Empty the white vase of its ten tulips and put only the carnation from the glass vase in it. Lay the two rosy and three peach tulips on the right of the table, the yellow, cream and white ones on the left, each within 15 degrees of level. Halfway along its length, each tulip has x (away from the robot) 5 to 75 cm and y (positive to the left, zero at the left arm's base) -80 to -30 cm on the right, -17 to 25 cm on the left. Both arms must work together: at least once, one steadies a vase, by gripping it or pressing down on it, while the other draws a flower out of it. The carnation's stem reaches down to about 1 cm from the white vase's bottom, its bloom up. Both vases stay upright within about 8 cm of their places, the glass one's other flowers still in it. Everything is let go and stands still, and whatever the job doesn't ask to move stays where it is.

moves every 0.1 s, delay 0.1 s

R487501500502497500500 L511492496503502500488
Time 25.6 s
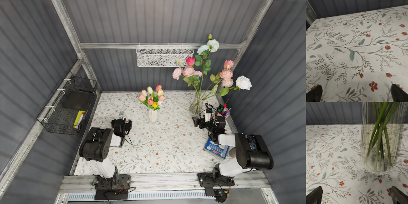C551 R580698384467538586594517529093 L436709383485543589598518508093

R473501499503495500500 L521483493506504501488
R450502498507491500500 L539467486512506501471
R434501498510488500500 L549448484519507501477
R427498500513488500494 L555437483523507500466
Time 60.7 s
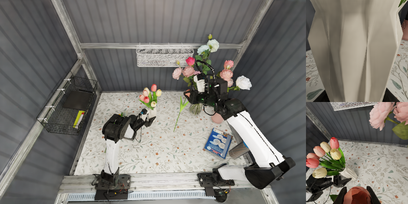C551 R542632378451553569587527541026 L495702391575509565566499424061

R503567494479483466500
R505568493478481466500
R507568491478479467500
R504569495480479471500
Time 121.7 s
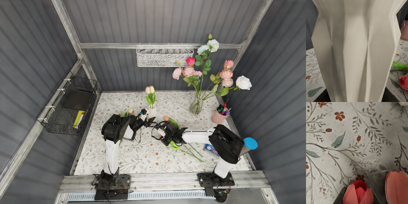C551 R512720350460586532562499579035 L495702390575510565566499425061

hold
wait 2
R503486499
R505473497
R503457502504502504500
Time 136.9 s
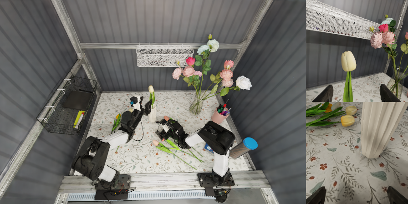C551 R506713371431537562567500575085 L486648385544481588586480452063

R493450534523506524500 L497506508495495500500
R498458522516505517500 L499502506497497500500
R500466513510504512500 L500499504
R501474510507503509500 L501498504
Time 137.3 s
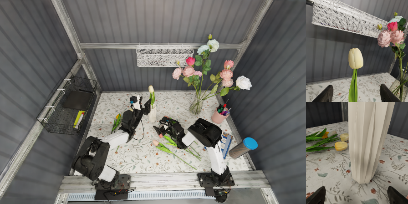C551 R504706377428516568569499573085 L485650387541484590587478456063

R501481509505503506500 L501498503
R502484509504503505500 L501500502
R502487508503503504500
R502492506501502503500
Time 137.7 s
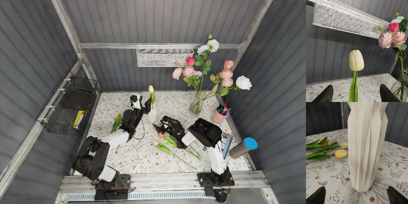C551 R503702378428510569569499572085 L485649387540484590587478457063

R502496503
hold
hold
hold
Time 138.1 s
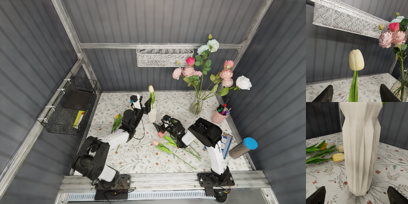C551 R504701379429509570570500571085 L485649387540484590587478457063

hold
R492501510 L506498513497500501500
R483501521 L511496525494500501500
R477504527 L514496533493500501500
R478515525497500497500 L514504534492500502500
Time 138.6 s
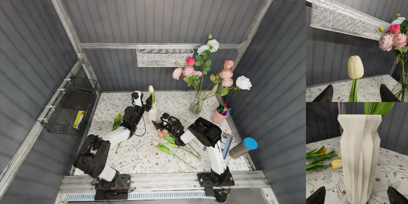C551 R499696385429503570570500571085 L488644393540485590587477457063

R482524518495500495500 L512511530492500502500
R485525514495500495500 L511513527493500502500
R488522510495500495500 L509510522495500501500
R490519507496500495500 L507507519497500501500
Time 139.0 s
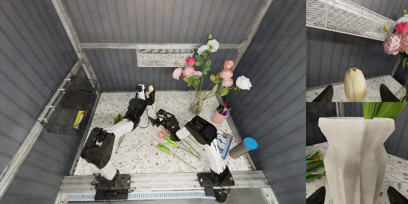C551 R494698391430504571571500571085 L492646402541490591588476458063

R494517503496499496500 L505505515498500501495
R497517500496499496500 L504504511498500501495
R498518498496499496495 L502505507498500500490
R497517497496499496495 L500505504499500500490
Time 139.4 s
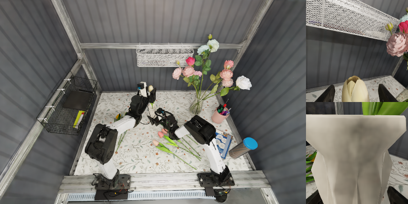C551 R493698393430505571571500570084 L493645406541491591588476458055

R497516497497499497490 L499506502499500500490
R498516497497499497491 L499505502499500500490
R498513498498499497494 L499505502499500500490
R499508499 L499505502499500500491
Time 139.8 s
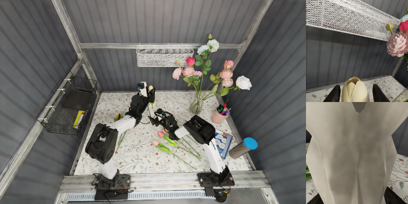C551 R493702393430509571571500570073 L493646406541491591588475458039

R499502499 L499504502499500501495
L499503501
hold
hold
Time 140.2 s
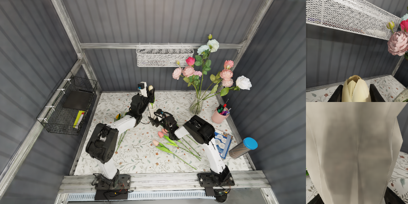C551 R493702393430510571571500570073 L494647407541492591588475458035

hold
R499499500500500500495 L501500499500500500495
R499499500500500500495 L500500499500500500495
R499499500500500500490 L500500499500500500490
R500499499500500500490 L499500499500500500490
R500500499500500500490 L499494500500500500490
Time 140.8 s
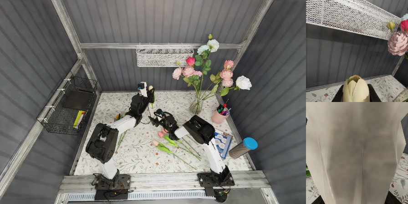C551 R493702392429509570571500571062 L494647407541492591588475458025

R501500500500501500490 L499488502500500500490
R501500500500501500495 L499472505500500500495
R501500500500500500495 L499457508501500500495
R501500500500500500495 L497439510501500499495
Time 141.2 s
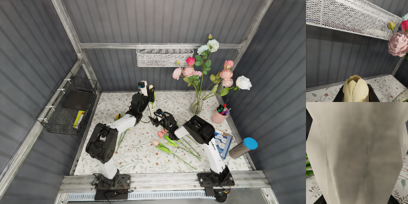C551 R493702392429509570571500571062 L494644408541493591588475459025

R501500500500501500505 L495430511501500500505
L492423512
L492422512
L493426514497500501500
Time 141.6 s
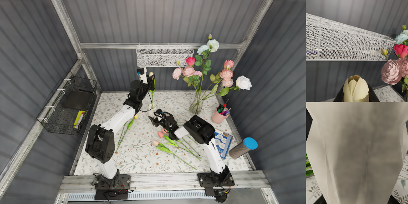C551 R493702392430509570571500571062 L494614413540486590587476457025

L496436518493501502500
L492461511490501504500
L487480501489501504500
L474506475488500505500
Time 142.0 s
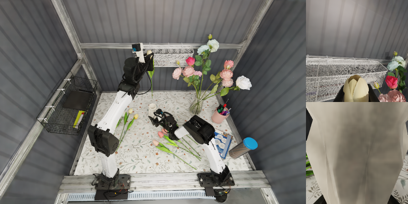C551 R493702393430509571571500570062 L491588415540483590587476457025

L464513455490500504500
L457525438488499506500
L454517428491498507500
L464527438489497510500
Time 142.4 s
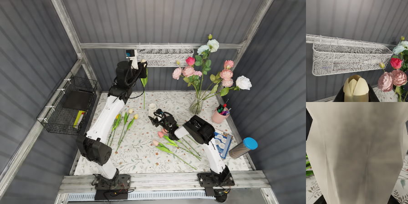C551 R493702393430509571571500570062 L480599402539502592589475463025

L475548456483497515500
L484576474476496519500
L486598483469495522500
L485607482467495522500
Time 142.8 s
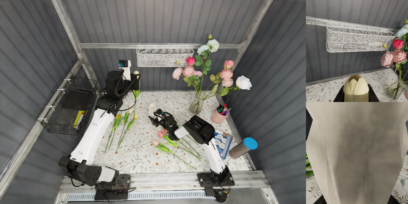C551 R493702392430509571571500570062 L474615390535524590593481469025

L484600479469495521500
L486594478472496520500
L487590479474497518500
L489591484476498516500
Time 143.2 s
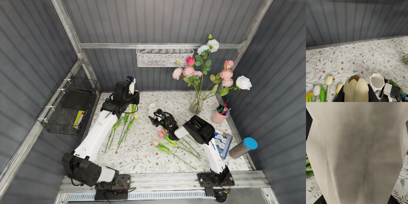C551 R493702392430509571571500570062 L470646385525557578597490476025

L491595490476498515500
L494598498479499513500
L496596503482499511500
L500587511489500508500
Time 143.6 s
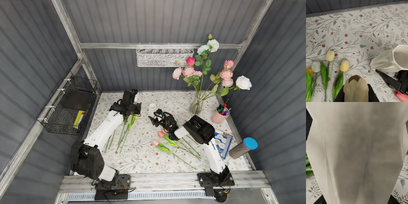C551 R493702392430509571571500570062 L468678382515579560598497479024

L503576519496500505500
L504566523502500502500
L504560523505500501500
L503551520507500500500
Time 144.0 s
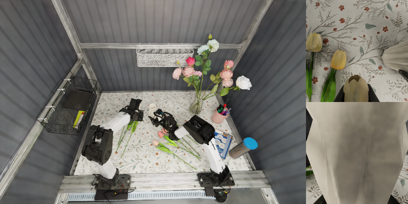C551 R493702392430509571571500570062 L469704385512585552598499479024

L503545517507500500500
L502533514507500500500
L501523512507500500500
L500510509506500500500
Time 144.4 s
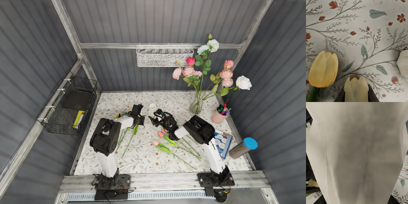C551 R493702392430509571571500570062 L470719387513584553598498479024

L500502507506500501500
L499500505504500501500
L498501502503500502500
L497503500
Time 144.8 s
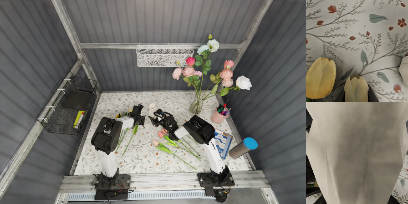C551 R493702392430509571571500570062 L471718389514582556598498479024

L497504499
L497504499
L498503500
L499502500
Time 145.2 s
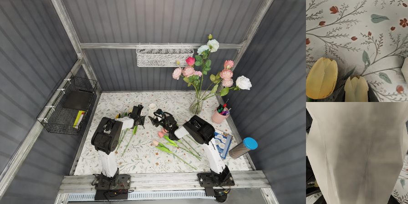C551 R493702392430509571571500570062 L470719389512581557598500479024

hold
hold
hold
R499500500500499500514 L500501499499500500514
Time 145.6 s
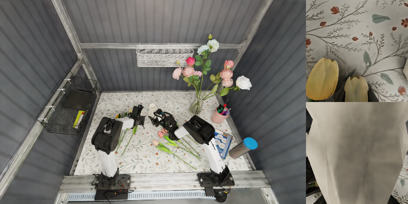C551 R493702392430509571571500570062 L470719390512581558598501479024

R500500500500499500511 L500501499499500500514
R499499500500500500508 L500501499499500499509
R499497501
R499496501
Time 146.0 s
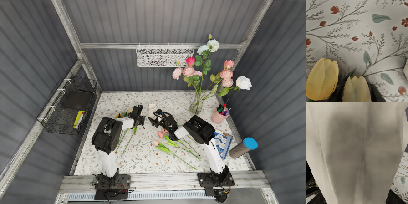C551 R493703392430511571571500570073 L470719390512581558598501479037

R499496501
R499496501501500501507 L500486495
R499496501501500501507 L499472491
R509495491 L501464488507506498500
R519494481 L503456489516512495500
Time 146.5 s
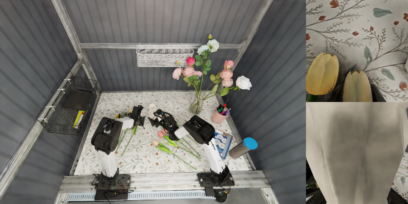C551 R494703392430511571571500570079 L469718387511582556598501479037

R528490476 L508462491524518492515
R530478479503501503500 L513470497529522489515
R539458494504504503500 L517472504532523486521
R550447505503507501500 L521466509535524484513
